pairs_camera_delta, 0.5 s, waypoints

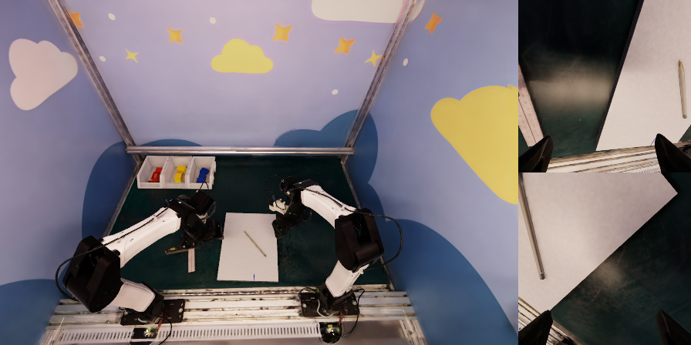R 109 231 884, -20 73 65, 73 -33 60, 95. L -189 262 833, 23 62 76, 94 -33 -1, 95. Camera 891, 3 -67 -74

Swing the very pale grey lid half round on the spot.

R: position x=-50 y=-53 z=+50 rotation rx=-0.6 ry=-26.5 rz=-30.3 grip=+1 | L: position x=+71 y=+71 z=-56 rotation rx=+0.5 ry=-11.4 rz=-11.2 grip=+1
